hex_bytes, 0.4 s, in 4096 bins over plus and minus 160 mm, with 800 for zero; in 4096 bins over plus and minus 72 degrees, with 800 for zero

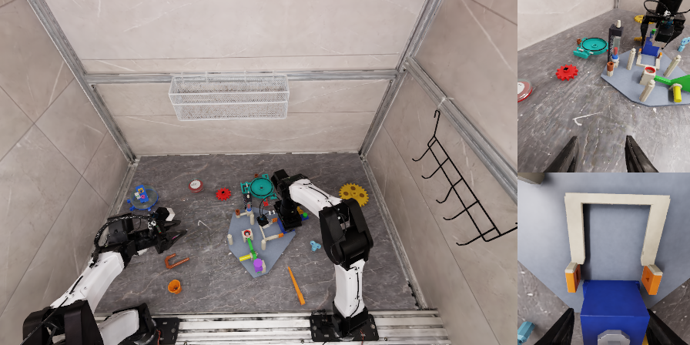R 98 851 450, -2 100 -1, -33 0 94, 65. L -276 761 383, 72 43 55, 61 -1 -79, 40. Camera 896, -1 77 64, 100 1 0

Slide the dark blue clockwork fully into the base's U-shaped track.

8057FE7FB80080080048C80080080080080080090C
